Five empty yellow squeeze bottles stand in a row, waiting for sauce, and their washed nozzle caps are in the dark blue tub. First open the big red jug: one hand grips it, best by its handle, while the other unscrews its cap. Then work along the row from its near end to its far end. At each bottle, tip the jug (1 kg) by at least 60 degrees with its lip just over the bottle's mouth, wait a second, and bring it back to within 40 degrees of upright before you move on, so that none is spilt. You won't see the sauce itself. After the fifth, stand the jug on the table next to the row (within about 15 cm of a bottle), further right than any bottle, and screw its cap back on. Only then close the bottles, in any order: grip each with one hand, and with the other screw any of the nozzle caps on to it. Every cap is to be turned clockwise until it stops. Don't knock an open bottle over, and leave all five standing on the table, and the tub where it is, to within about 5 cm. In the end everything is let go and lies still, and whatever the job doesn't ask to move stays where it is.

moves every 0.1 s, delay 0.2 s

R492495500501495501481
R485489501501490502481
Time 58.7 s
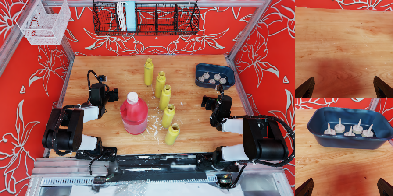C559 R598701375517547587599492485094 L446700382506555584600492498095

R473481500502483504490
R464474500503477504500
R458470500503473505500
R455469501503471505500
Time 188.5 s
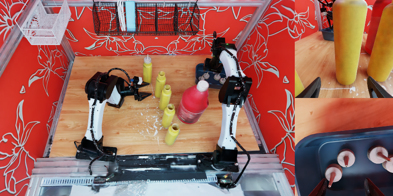C559 R601700421506596527597501475055 L505702386599504516516497401075

R499502500 L505492497
R499502500 L502493499
R499502500 L502493499
R499502500 L502493499
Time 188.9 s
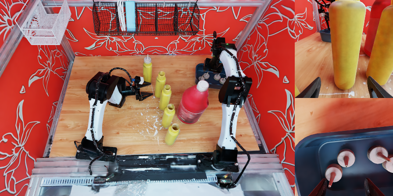C559 R601700421506596527597501475055 L507701385599503514514497401075

L502493499
L502493499
L501493499
L501493499
L500494500
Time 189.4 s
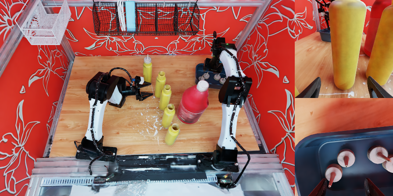C559 R601700421506596527597501475055 L507701385599504514514496401075

L500497500
hold
hold
hold
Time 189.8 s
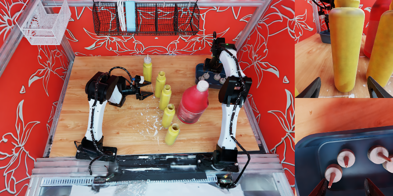C559 R601700421506596526597500475055 L507699385599503514514498401075

R501511503 L511499505500496499500
R503522506499500500500 L521498511500492498500
R504534509 L533498511500493498500
R505542510 L536501510500495497500
R505535510 L529508509498496498500
R505527509 L521516507497497499500
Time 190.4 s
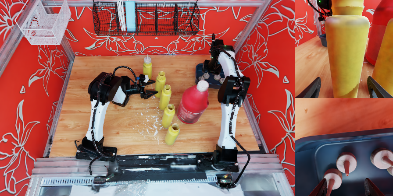C559 R601708423506597524597500475055 L517695387599500516516500401075

R505517508 L513518505496498501500
R505513506 L509516503
R504510503 L504514502498499501500
R504509501 L501515499
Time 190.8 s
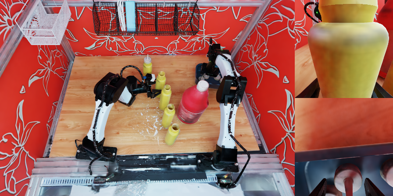C559 R601714425506597525597500475055 L523696388599499516516499401075

R503508500 L500516499
R504507499 L499516500
R504507499499500500495 L499516500498500501495
R503506498499500500495 L499516500498500501495
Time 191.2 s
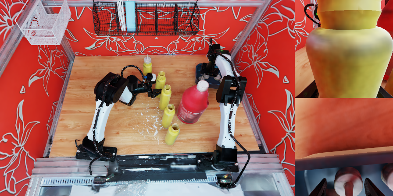C559 R601715426506596526597500475055 L524695388599498516516500401075

R502504499499500500491 L499516500498500501491
R500502499499500500491 L499513499498500501491
R499500499500500500491 L499506500500500500491
R499499500500500500491 L500500500501500500491
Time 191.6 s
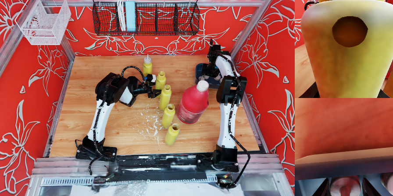C559 R602717426507596525597500475046 L524699388599500516516498401066

R499500500500500500491 L500499500501500500491
R499499500500500500495 L500500500500500500491
R499499500500500500495 L500500501500500500492
R499499500500500500495 L500500500500500500494
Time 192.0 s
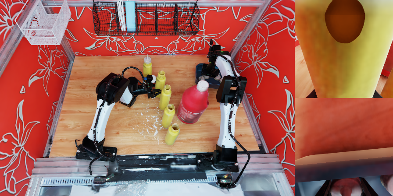C559 R602717426507597525597500475042 L524699388599500516516498401052

R499500499500500500506 L500500500500500500495
hold
hold
R499495499 L500500500500500500507
